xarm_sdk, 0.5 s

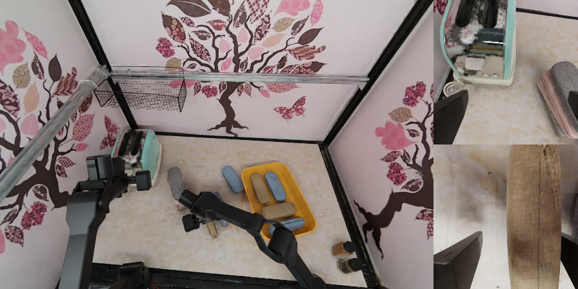R 236 83 32, 13 4 -99, 40 -91 2, 62. L 285 353 291, 70 12 -70, 16 -99 0, 86. Camera -43 18 885, 64 4 -77, 6 -100 0
right.set_servo_cartesian([236.1, 83.3, 32.5, 178.7, -7.9, 24.0])
right.set_gripper_position(614)
left.set_servo_cartesian([285.0, 353.0, 291.1, -179.6, -45.2, 9.1])
left.set_gripper_position(848)

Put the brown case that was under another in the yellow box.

right.set_servo_cartesian([239.6, 75.4, 49.0, 179.5, -7.3, 26.6])
right.set_gripper_position(186)
left.set_servo_cartesian([285.0, 353.1, 291.2, -179.6, -45.2, 9.0])
left.set_gripper_position(850)
